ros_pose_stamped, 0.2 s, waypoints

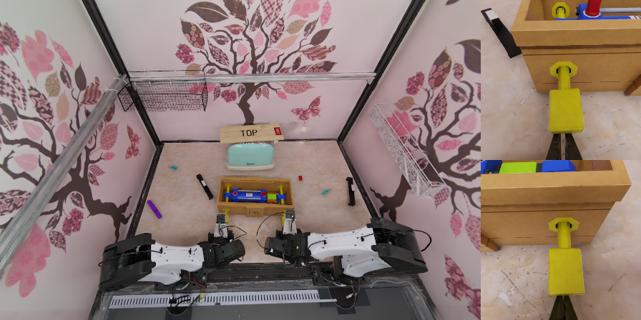R 170 -120 56, 75 -5 -66, -8 -100 -1, 2. L 187 144 52, 86 -7 -50, -8 -100 0, 3. Camera -128 71 888, 64 -1 -77, -2 -100 -1
right_pose: {position: {x: 0.1704, y: -0.1197, z: 0.0562}, orientation: {x: 0.910, y: -0.039, z: 0.412, w: 0.011}}
right_gripper: {position: 0.0020}
left_pose: {position: {x: 0.1869, y: 0.1439, z: 0.0524}, orientation: {x: 0.865, y: -0.035, z: 0.500, w: 0.018}}
left_gripper: {position: 0.0030}

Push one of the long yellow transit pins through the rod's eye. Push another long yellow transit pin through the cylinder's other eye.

right_pose: {position: {x: 0.1676, y: -0.1203, z: 0.0556}, orientation: {x: 0.913, y: -0.036, z: 0.407, w: 0.017}}
right_gripper: {position: 0.0011}
left_pose: {position: {x: 0.1871, y: 0.1413, z: 0.0536}, orientation: {x: 0.866, y: -0.030, z: 0.498, w: 0.022}}
left_gripper: {position: 0.0022}
